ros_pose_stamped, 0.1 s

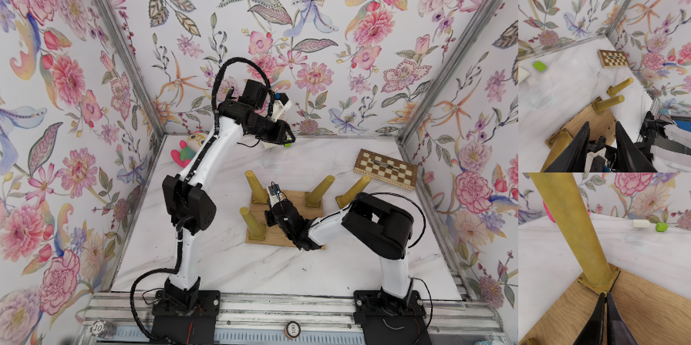R 331 45 55, 83 37 -42, 41 -91 0, 5. L 418 -8 299, 24 -73 -64, -63 -62 47, 34. Camera -148 75 858, 61 1 -79, 0 -100 -1
right_pose: {position: {x: 0.3314, y: 0.0453, z: 0.0550}, orientation: {x: -0.823, y: -0.178, z: -0.527, w: 0.113}}
right_gripper: {position: 0.0048}
left_pose: {position: {x: 0.4183, y: -0.0076, z: 0.2993}, orientation: {x: 0.866, y: -0.268, z: 0.244, w: 0.345}}
left_gripper: {position: 0.0344}

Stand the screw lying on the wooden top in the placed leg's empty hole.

right_pose: {position: {x: 0.3410, y: 0.0502, z: 0.0561}, orientation: {x: -0.821, y: -0.173, z: -0.532, w: 0.114}}
right_gripper: {position: 0.0000}
left_pose: {position: {x: 0.4182, y: -0.0078, z: 0.2995}, orientation: {x: 0.866, y: -0.268, z: 0.244, w: 0.345}}
left_gripper: {position: 0.0336}
